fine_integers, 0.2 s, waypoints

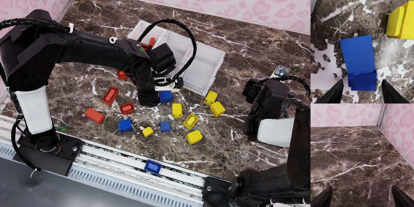R 367 -350 84, 87 -30 -40, -28 -95 11, 91. L 248 31 26, 6 -16 -99, -93 -36 0, 58. Camera -93 -75 714, 42 11 -90, 27 -96 1
36667,-35004,8387,24295,-2544,15548,9100,24763,3073,2650,25065,-17126,2133,5818

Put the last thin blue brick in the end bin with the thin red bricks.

36654,-35022,8392,24287,-2559,15551,9100,24868,2782,1786,25072,-17081,2226,5916
